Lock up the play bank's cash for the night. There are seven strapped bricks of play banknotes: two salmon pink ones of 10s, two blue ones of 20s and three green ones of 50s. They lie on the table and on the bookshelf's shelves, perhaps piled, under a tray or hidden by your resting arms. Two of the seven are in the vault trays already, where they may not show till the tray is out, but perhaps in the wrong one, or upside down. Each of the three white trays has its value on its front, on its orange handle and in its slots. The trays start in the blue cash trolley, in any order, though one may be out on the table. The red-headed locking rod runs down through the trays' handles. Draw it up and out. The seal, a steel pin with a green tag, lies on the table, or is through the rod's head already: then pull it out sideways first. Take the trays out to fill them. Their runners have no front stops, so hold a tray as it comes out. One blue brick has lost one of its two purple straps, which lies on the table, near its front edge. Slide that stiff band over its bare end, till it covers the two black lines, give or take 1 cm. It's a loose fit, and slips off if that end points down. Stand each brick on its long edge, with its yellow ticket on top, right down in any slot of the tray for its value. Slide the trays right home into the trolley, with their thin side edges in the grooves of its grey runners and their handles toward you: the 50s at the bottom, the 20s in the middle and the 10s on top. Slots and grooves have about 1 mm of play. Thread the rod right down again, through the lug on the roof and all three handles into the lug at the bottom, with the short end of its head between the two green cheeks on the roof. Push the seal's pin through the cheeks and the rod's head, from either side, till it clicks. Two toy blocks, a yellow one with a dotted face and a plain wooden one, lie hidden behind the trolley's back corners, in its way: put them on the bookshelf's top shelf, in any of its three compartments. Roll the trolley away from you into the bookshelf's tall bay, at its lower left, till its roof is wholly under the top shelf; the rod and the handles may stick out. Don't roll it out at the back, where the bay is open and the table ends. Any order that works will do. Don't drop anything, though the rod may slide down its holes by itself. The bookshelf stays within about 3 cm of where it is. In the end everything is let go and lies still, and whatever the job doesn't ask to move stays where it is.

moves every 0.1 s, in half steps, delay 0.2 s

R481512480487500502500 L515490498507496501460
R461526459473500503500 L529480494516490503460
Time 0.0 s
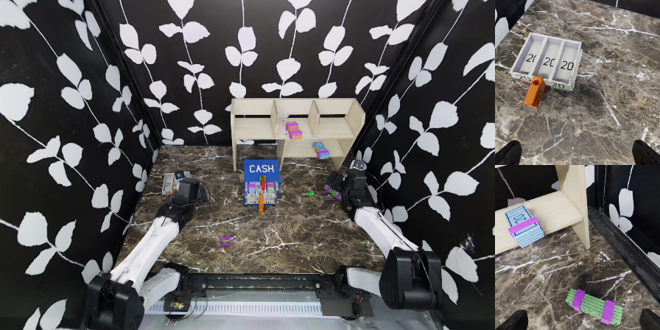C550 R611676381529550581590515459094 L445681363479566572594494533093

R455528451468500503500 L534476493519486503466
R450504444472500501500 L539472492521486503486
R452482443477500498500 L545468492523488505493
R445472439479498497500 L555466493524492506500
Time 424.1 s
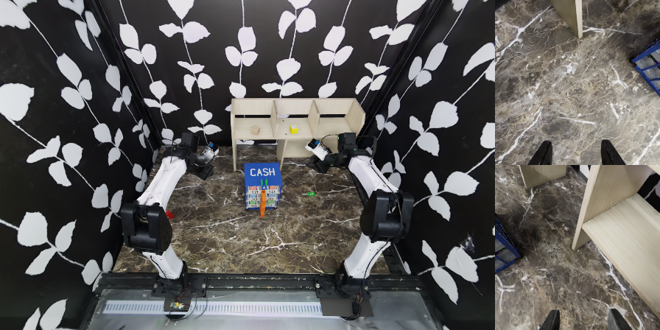C550 R575675404448570549560489579042 L462675386526588540580503441041

R515560465486472498500 L440540441473504518500
R514558464486472498500 L439538439471506520500
R514552464487468496500 L434540435470506521500
R516558461487466496500 L421546429467506524500
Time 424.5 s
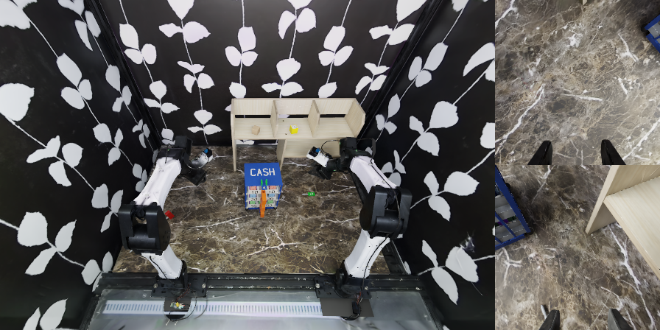C550 R578684400446575538549491587042 L454680381521592532579503439041

R514550467487472499500 L439540437471506520500
R512552463486472501500 L440538435471506520500
R511550461486470501500 L436538434468506520500
R515556460486466501500 L423542427466506523500
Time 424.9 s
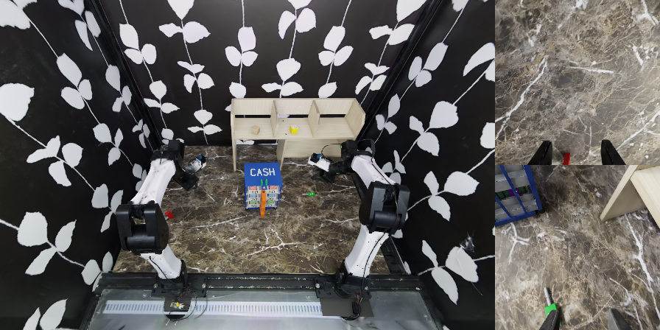C550 R581689397445578530538491592042 L445684376514596524579504438041

R509548463485474502500 L440534438470506519500
R512552460484472499500 L442538436468506520500
R516552458483472498500 L439540437466506520500
R521554459484470497500 L430544431464506522500
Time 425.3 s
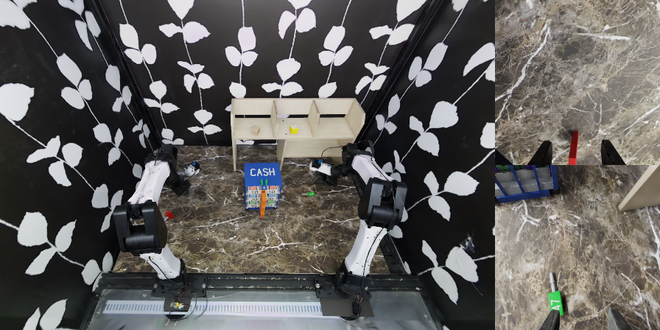C550 R584695394444581520524492597042 L435689370505599516577506437041

R521554459483476495500 L439540437467504519500
R516550461481480497500 L453542439467504513500
R514544467483486498500 L463538442468502509500
R513540474482490500500 L469536445468500506500
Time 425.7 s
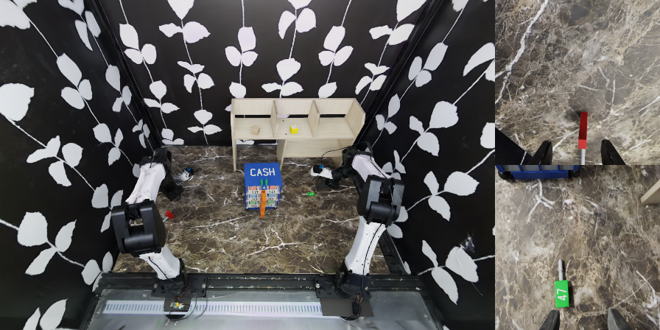C550 R586701391445582512511493599042 L427692365496600509576509436041

R513540474482492500500 L472536448469500504500
R509536475480494501500 L479536451470500503500
R507532474482496502500 L482534454472500501500
R506530473482496502500 L484530456473500500500
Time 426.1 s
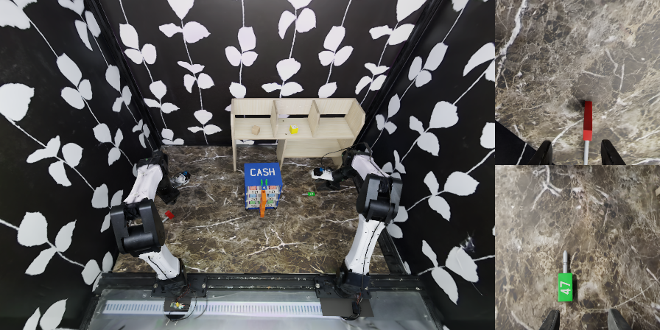C550 R588704390446584509507493600042 L422694363493600505576509436041

R507530474482496502500 L484530456475498501500
R507532474482496502500 L485530454475498501500
R504530474482498502500 L489528458475500501500
R503526473482498502500 L492524464476500500500
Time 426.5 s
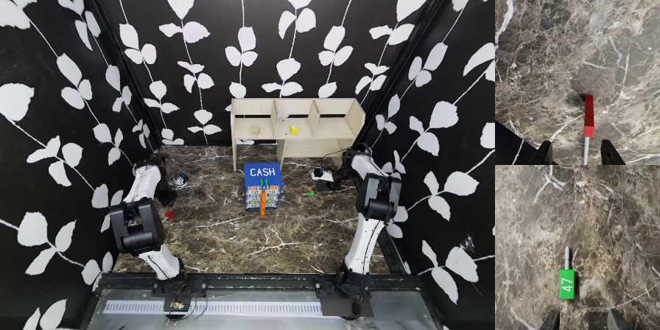C550 R589706390446584507504494600042 L420696361492600502577507436041

R502522474482498502500 L494520468479500500500
R500522473482500502500 L496520469479500500500
R500522473483500504500 L497518468479500500500
R500522473483500504500 L498518469479502500500
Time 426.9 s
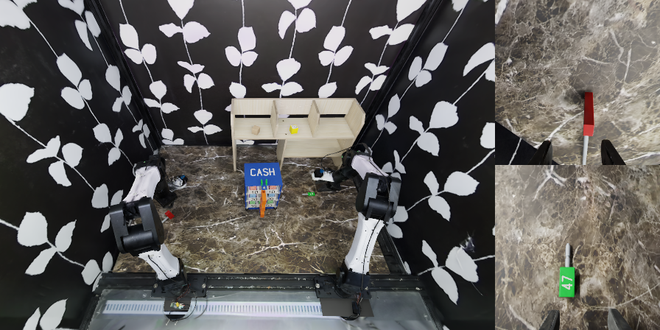C550 R589707390447584506503495600042 L419698359491600500577506437041

R500520476483500504500 L499516472480502498500
R499516480487500502500 L500508476486500498500
R499506489493500502500 L501502484493500499500
R498498496 L501498493
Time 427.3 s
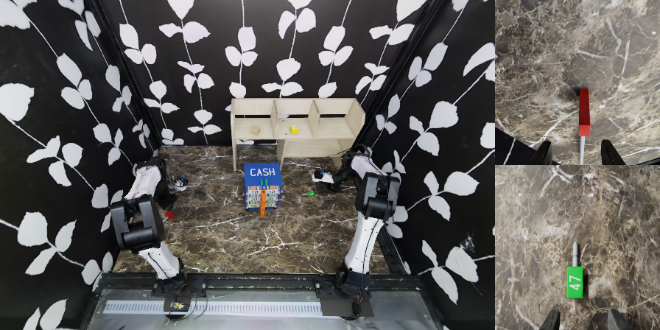C550 R589709388446584501503501600042 L418700357491599493577502436041

hold
hold
hold
hold
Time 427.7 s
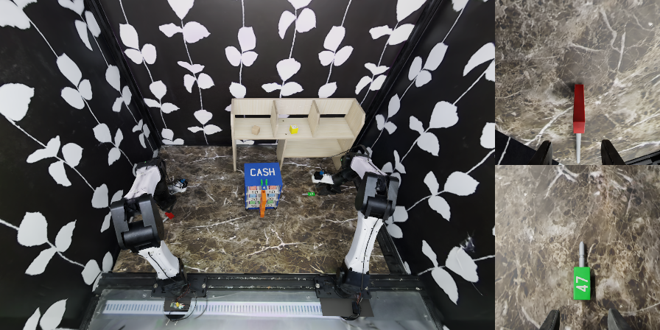C550 R589710387446584499503503600042 L418700356492599490577500436041

R492512509504500498500 L498516509504500501500
R487524515507500498500 L494532513507500501500
R485528516507502498500 L492534517510500501500
R484528515 L491532516509500502500
R481526512 L492530515507500501500
R479524508503500500500 L495530509
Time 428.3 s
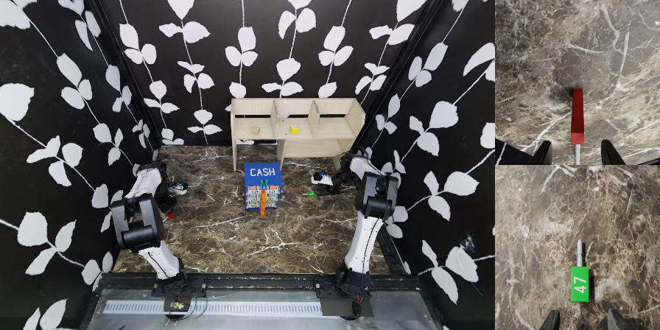C550 R589712388446584501504501600042 L418704355491599491577501436041

R481522507 L495528506
R486518506 L496522507
R486518504499500501500 L497518506501500499500
R484518499 L497518503
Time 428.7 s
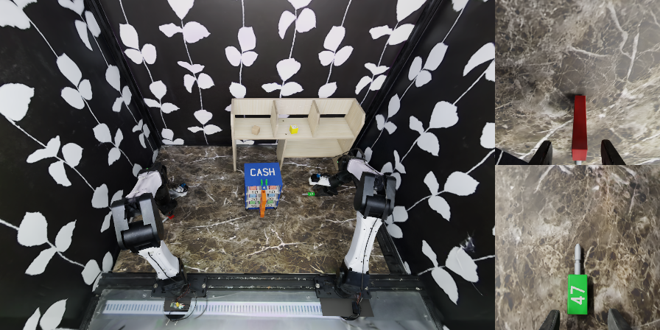C550 R587715388446584502503500600042 L417707355491599492577501436041

R481518497496500502500 L500522497497500497500
R481520494 L501522496
R484518497 L501516501
R487514499 L500512503
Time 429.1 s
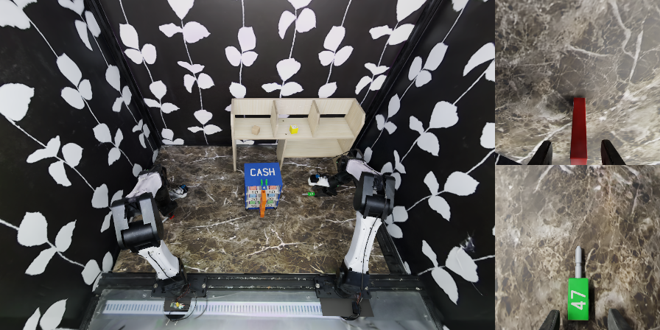C550 R586716388446584501503500600042 L417709354491599491577501436041

R490512502 L500508506
R490510502 L500508506
R490510502 L500508506
R489510501 L500508506
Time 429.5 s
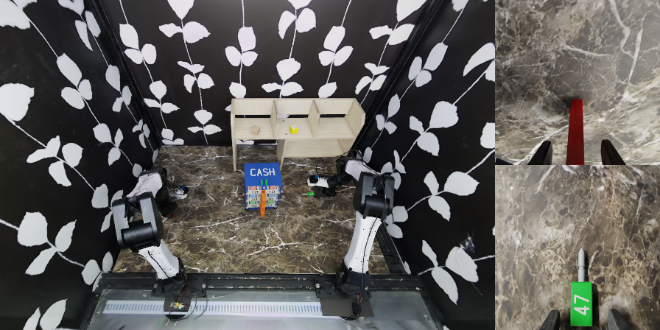C550 R586716387446584501503501600042 L417710354492599490577500436041

R492510500 L502506504
R494508500 L500506503
R497504500 L501502501
hold
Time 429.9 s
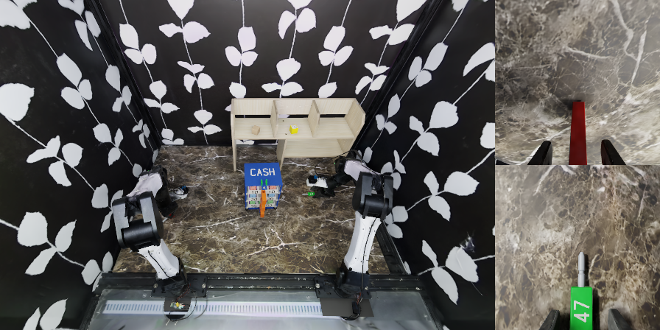C550 R585717387446584500503501600042 L417711354492599490577500436041

hold
hold
hold
hold
R499498501499500501464 L500500500497500500460
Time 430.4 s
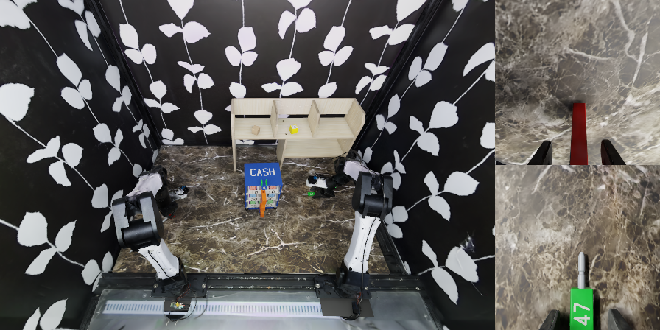C550 R585718387446584500503502600042 L417711354492599491577500436041

R499498501499500501464 L500500500499500501460
R499498501499500501483 L500500500499500501483
R499498501500498500490 L500498500499500501490
R500498500500498500490 L500498500499500501490
